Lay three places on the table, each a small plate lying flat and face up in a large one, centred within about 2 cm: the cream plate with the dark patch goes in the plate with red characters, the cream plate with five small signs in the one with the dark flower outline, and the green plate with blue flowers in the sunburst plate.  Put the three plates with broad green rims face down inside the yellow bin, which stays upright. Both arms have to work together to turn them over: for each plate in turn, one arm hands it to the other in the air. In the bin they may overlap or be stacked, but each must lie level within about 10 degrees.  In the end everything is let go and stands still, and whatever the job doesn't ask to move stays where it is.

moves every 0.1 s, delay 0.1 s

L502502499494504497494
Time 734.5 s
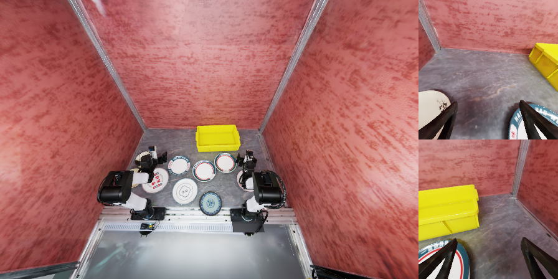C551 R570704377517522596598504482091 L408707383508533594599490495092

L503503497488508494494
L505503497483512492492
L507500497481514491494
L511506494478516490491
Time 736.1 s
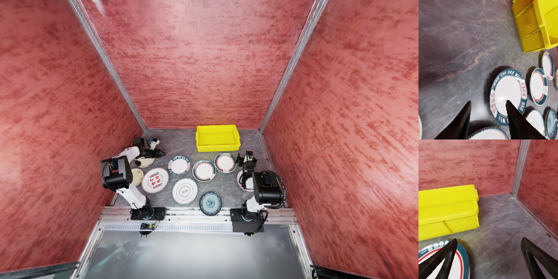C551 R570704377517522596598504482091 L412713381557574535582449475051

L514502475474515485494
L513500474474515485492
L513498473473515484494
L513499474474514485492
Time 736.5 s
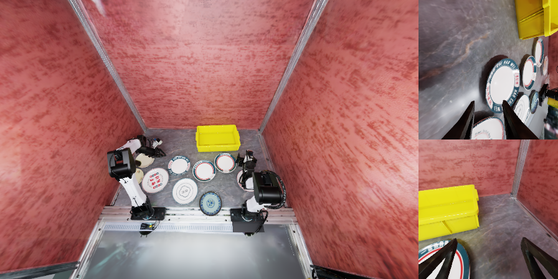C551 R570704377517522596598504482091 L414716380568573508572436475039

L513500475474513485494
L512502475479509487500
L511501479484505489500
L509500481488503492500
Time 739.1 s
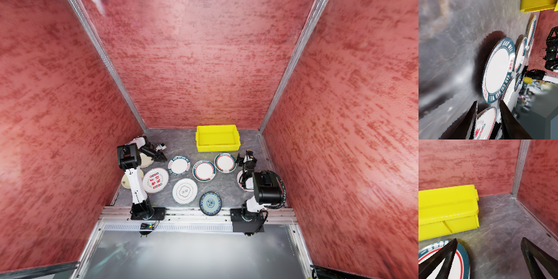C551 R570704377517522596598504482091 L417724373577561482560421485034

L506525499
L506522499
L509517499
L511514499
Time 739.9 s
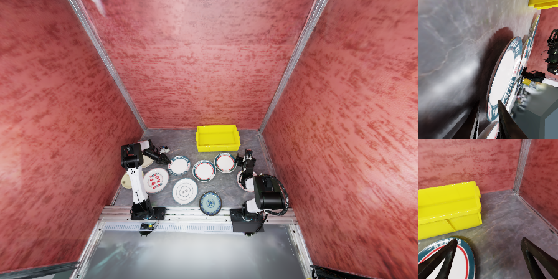C551 R567702378515527595598509482090 L424731371579558481557418489027

R481496498478508520495 L510510500504501505500
R483507493474508520500 L503510501505501506500
R482507491474508520500 L498510502504501506475
R482501490476508520500 L497510502504502506475
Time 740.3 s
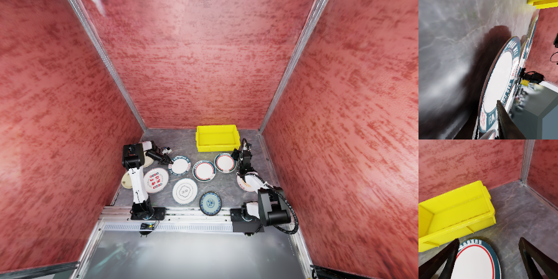C551 R559695380512544589594524476085 L428731370580557481557418490017

R480495490478509520495 L496502501503501504492
R479493491478508520495 L493499501503502505495
R480496491479507519495 L493485505503502505495
R481500490480506517500 L493470508503502505495
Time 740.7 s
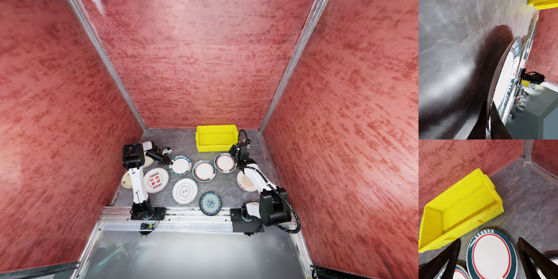C551 R552690381506563578585538463079 L428731370580557481556418490006

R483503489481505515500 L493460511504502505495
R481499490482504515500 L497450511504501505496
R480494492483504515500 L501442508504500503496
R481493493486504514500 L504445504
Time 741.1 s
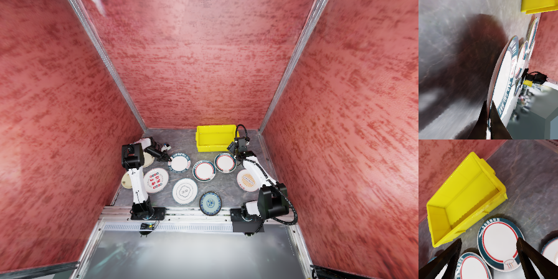C551 R547690380500574568578542454078 L426724375576562482560422485005

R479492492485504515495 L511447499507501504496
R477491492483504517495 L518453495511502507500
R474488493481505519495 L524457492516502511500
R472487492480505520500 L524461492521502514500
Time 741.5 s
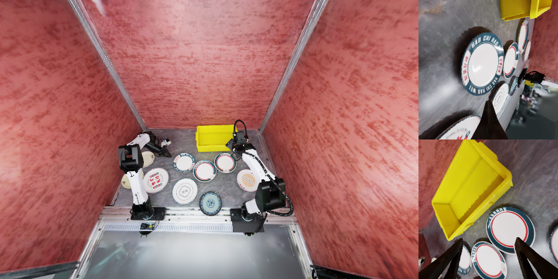C551 R541686381490582556568547444072 L432708374572568486564427476000

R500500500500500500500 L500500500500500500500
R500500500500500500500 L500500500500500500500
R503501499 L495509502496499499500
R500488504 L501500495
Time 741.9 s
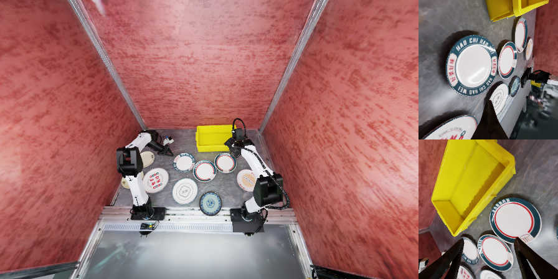C551 R539687380486585551564547440071 L434706373570570488566430472000

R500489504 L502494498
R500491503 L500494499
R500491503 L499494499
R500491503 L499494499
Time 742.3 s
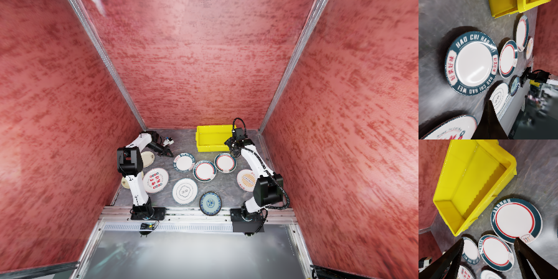C551 R538686381486584552564548440071 L434706373570570487565429473000

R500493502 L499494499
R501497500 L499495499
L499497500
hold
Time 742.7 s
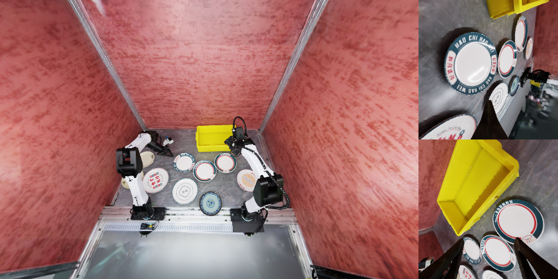C551 R538684382485583553564549441071 L434705372570570488566430471000

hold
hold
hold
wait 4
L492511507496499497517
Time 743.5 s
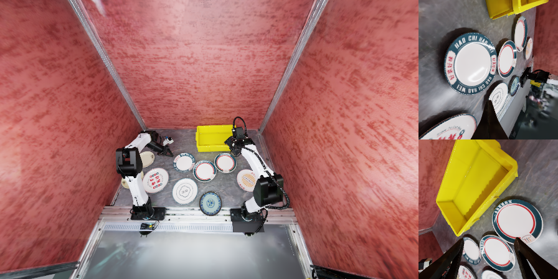C551 R539684381486584553564548441071 L434705372570570488566430471000

L484521514492498495517
L484522514492497495512
L485525514491497493513
L490520510492498493513
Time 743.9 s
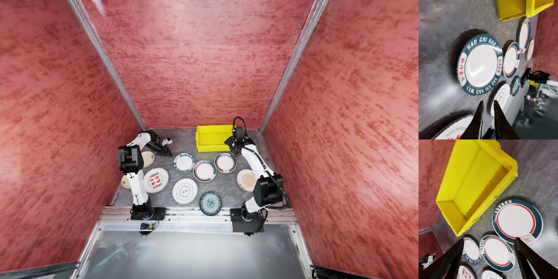C551 R539684381486584553564548441071 L429711376571569485565427477022

L492517513493498492507
L494514509494498493500
L497512504495498494500
L500511502496498495500
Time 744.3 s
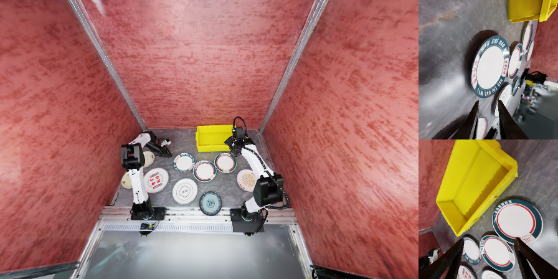C551 R539684381486584553564548441071 L426717378574565483563424481029

L501511503497499495500
L501513503497498496500
L500514504497498496500
L500513504498498496500
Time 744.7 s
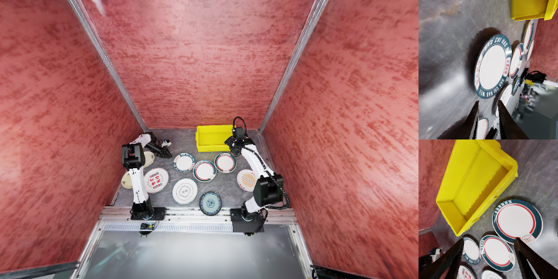C551 R539684381486584553564548441071 L427719378574565481562424482029

L500514504498498496500
L500515504498498496500
L500512504498498496500
L500509503498498497500
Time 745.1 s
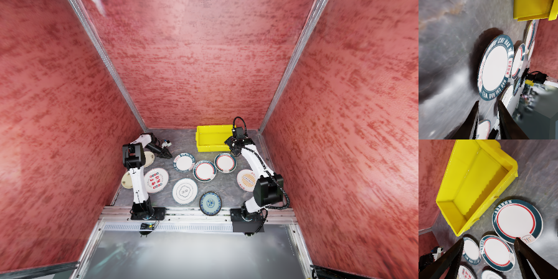C551 R539684381486584553564548441071 L426721379574564481562423482029

L500507503498498497500
L501506503499498497500
L501506503498498497500
L501506503498498497500
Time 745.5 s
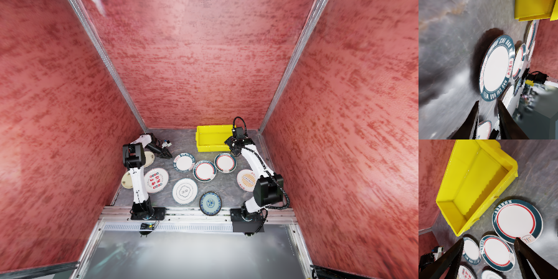C551 R539684381486584553564548441071 L426721379575564482561423482029

L501505502498498497500
L500503502
L500499503
L500498502
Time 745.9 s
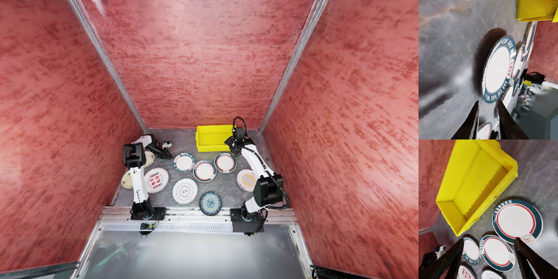C551 R539684381486584553564548441071 L426723379576562481560421485029

L500499502
hold
hold
hold
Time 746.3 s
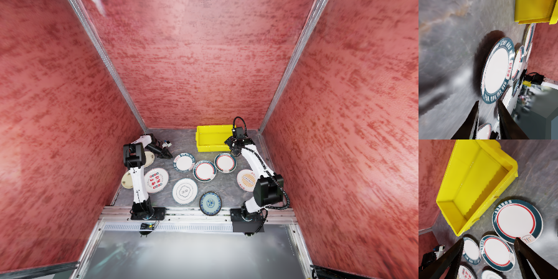C551 R539684381486584553564548441071 L427723380577562482560421484029

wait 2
L501508499
L501515499
L502521499
L504524497
L506522495
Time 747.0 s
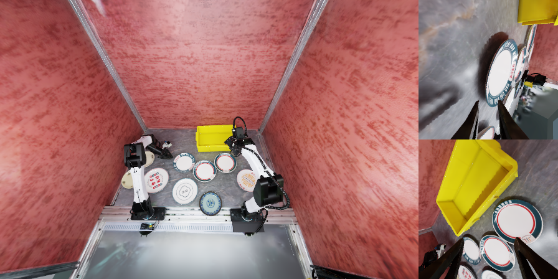C551 R539684381486584553564548441071 L426727380577562482560421484029

L508519495
L511514495
L514512495
L519510494
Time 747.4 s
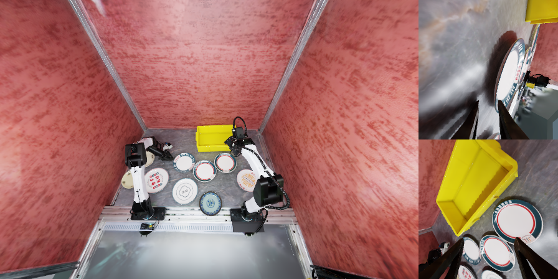C551 R539684381486584553564548441071 L428731380578560483558420485029

L520511493
L516512493500502504500
L513512494501502505495
L510512494501503507500
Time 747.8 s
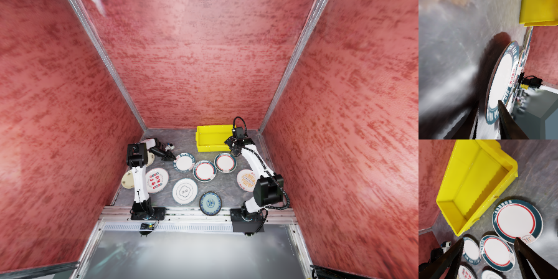C551 R539684381486584553564548441071 L434731379581556484555417488027

L509512493501503507500
L507511493501503507500
L504511493501504508500
L501511494501504508500
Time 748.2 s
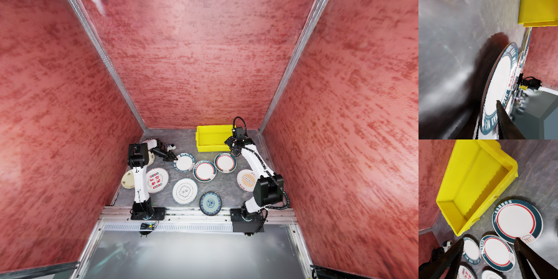C551 R539684381486584553564548441071 L436731379582555484554417489024

L499511494502504508500
L499511494502504508500
L500511494502504508500
L499510494501504508476
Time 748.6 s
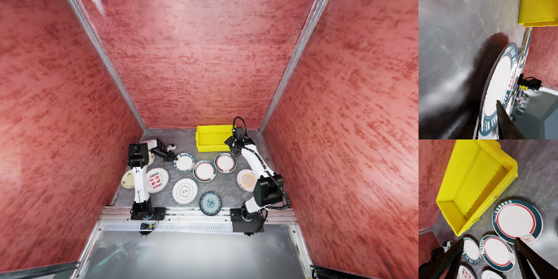C551 R539684381486584553564548441071 L437731379581556485555417487024

L498510495500503507476
L498506496499502504493
L497505496499501504495
L496505496499501504495
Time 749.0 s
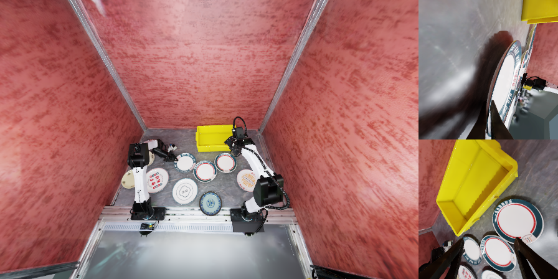C551 R539684381486584553564548441071 L437732378580558484557419485007

L496505496499501504495
L495501497499501504495
L493496498499502504495
L493496498499502504495
L493496498499501504495
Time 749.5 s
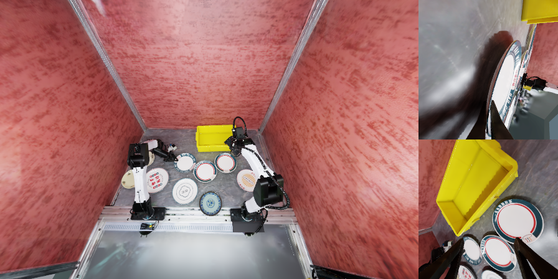C551 R539684381486584553564548441071 L437732378579559484557419486007

L493497498499501504495
L493497498499501503495
L493497498499501503495
L493497498499501503495
L494498498499501503495
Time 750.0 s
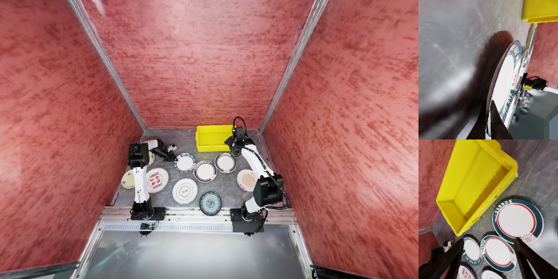C551 R539684381486584553564548441071 L437732378579559483557419486007

L495499499
L497500499
L498500500
hold
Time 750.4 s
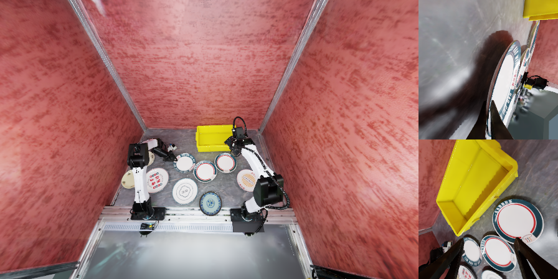C551 R539684381486584553564548441071 L436731377578560482559420486007

hold
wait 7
L494488495
L489475491
L487467488
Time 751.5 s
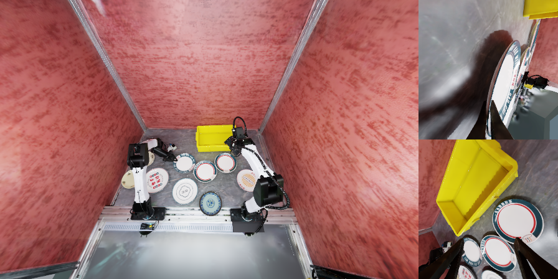C551 R539684381486584553564548441071 L435730377576563481561422485006

L488459485
L492453484500498495496
L499453485500497492496
L511446488504497491496
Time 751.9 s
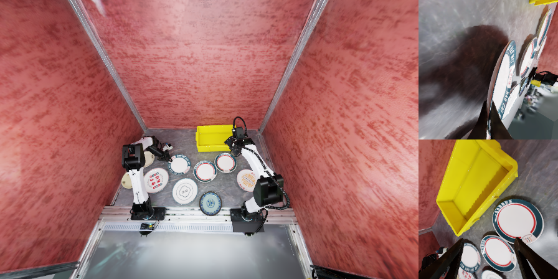C551 R539684381486584553564548441071 L425724372566572479569430482005

L523440490509496490496
L535439492515497491496
L543441495519497492496
R492497498494501505500 L549447500522498494496
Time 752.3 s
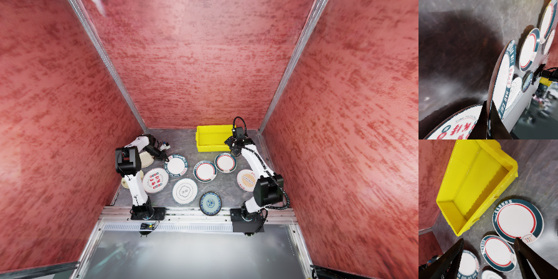C551 R539684381486584553564548441071 L426713367559580485575440471005

R485493496489503511500 L549451503522498494496
R479490494483504516500 L547453504523498494496
R476497490478505518500 L547454504523498494496
R475506485474505519494 L547454502523500494496
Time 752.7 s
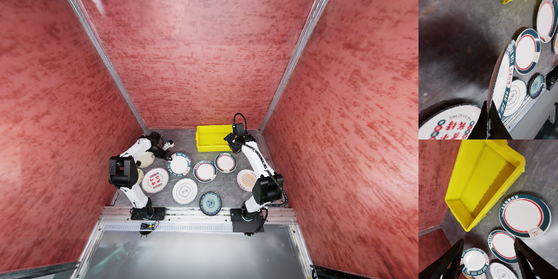C551 R534677383477584550557553437071 L434704365547588503580459457005

R475508481472505520494 L548453502523501494496
R474506481471506520494 L548454501523502494496
R473503481471506520500 L548454499523503494496
R474502481471506520500 L547455498523504495496
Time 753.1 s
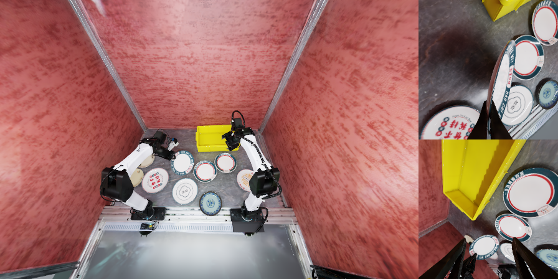C551 R527674381464586534545549425063 L443695364536591522582480447005

R474502480471506520500 L547455498523504495496
R475501480471506520495 L547455498523505496496
R475499482471506521495 L546456497522505496496
R475498483471506521500 L546455496522505496496
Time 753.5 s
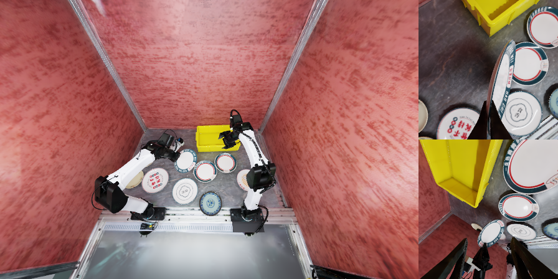C551 R520672378451584522534542416060 L450688362527589538581501441005

R475497483471506521500 L546453497523506496496
R482501486476504515500 L538459500517505492496
R483501487477504514500 L537457501517505490496
R484500488479504513500 L537455502516505489496
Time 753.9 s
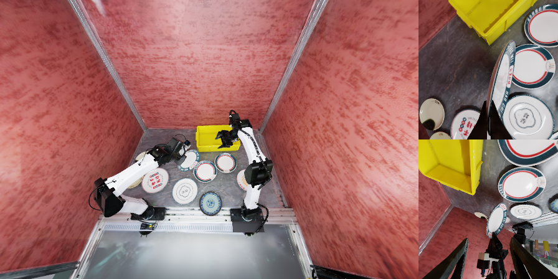C551 R514669376437577510524531408058 L457683360517584552576522439005

R484500489479504513500 L539454500517505489496
R488502491482503510500 L539458499513506486496
R488502493484503510494 L535462500511506485496
R489503494484502509494 L532464500509506485496
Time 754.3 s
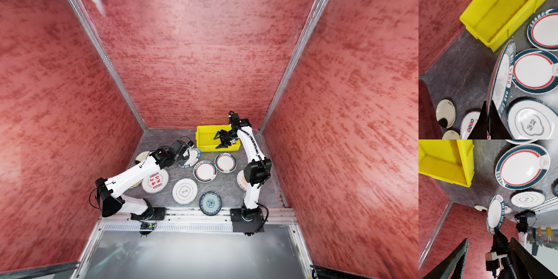C551 R510667374430571503518523404056 L461678360511577563573536442005

R489503494485502508500 L533465499509506485496
R490504495485502507500 L536465497508507485496
R490504495486502507500 L536467497508508485496
R491504495486502507500 L535469497507508485496
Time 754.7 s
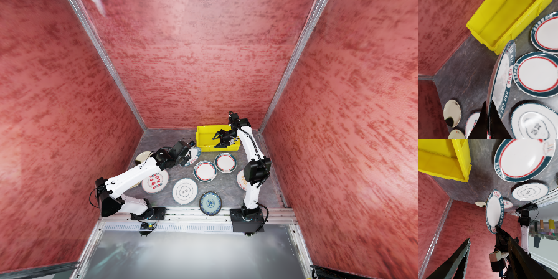C551 R508666373426567501516519403053 L462675360509573568572542445005

R491504495486502507500 L534471498507508486496
R492506495487501506500 L533473498505508485496
R494507496488501505500 L531475499503508484496
R496509496489500503500 L530477499502508483496
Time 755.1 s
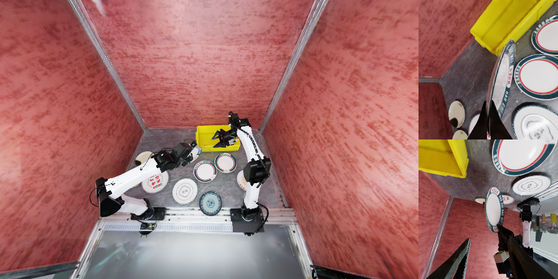C551 R507664373423564500513516402053 L463672359508569572570547447005

R496510497490500502500 L530479498501508483496
R496510497490500502500 L530480498501508483496
R497510498490500502500 L530480498500508483496
R498508497492500502500 L529482497500508484496
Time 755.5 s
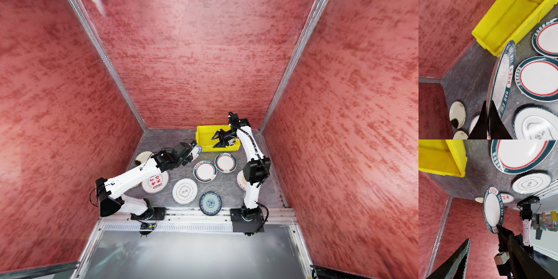C551 R506665373422563498513513402053 L464670360509568573571547448005

R499503497495500501500 L525488496498508486496
R499499497 L520496494497507490496
R500498498 L513500493496506493496
L509501494496504495496
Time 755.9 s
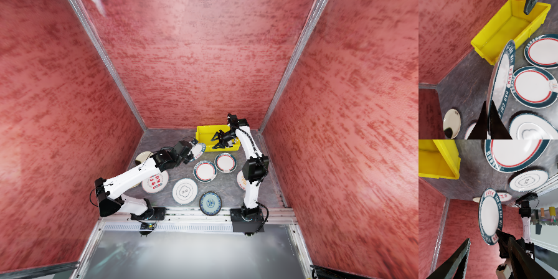C551 R506667372421562494513507401053 L469667360518565573573541445005

L506501495497503496496
L503500497498502498496
L501499498
hold
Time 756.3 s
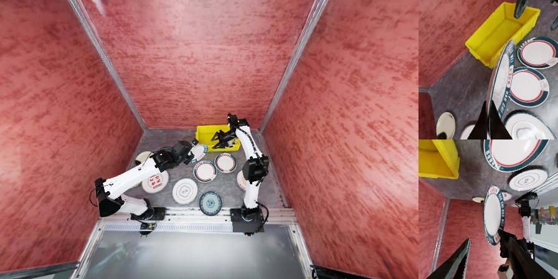C551 R506667372421561494513507401053 L471667359522567571572537442005

hold
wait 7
R489506501502499501500
R480511502503497502500
R480512502503497502500
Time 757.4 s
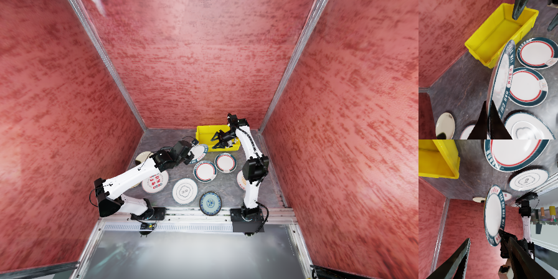C551 R504668372421561494514508401053 L471667359523567571572537442005

R479511501503497502491
R482509502503498502492
R483510502503499502500
R485508501503499502500
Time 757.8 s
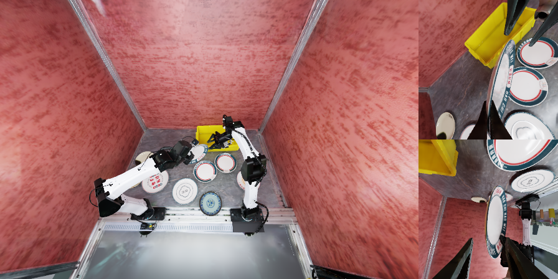C551 R498672373421561493517510402045 L471667359522567571572537442005

R490505500
R492501500502500501489
R492501499502500501489
R491502498502499501494
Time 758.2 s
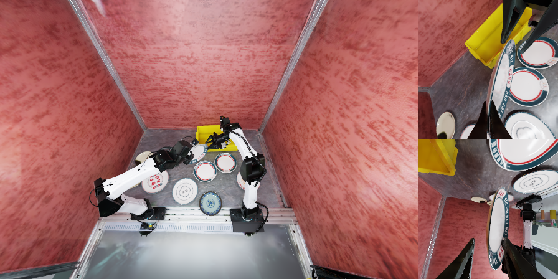C551 R496673374420560493517511402034 L471667359522567571573537442005

R491504497
R491504497
R493503497
R495501497
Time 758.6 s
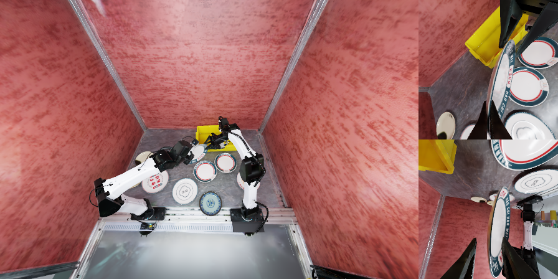C551 R493675373420560493518512402034 L471667359522567571573537442005

R498500498
R499500497
R499500497
R499500497
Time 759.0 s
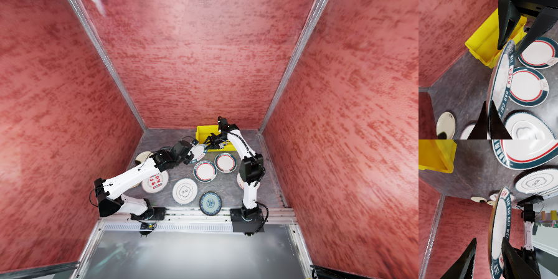C551 R493676374420560493518512402034 L471667359522567571573537442005

R499498497
R500496498
R500496498
R500498499
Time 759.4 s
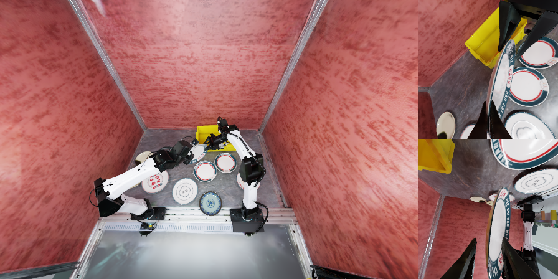C551 R492675373420559493518513402034 L471667359522567571573537442005

R500500500
hold
hold
hold
R500501500500500500466
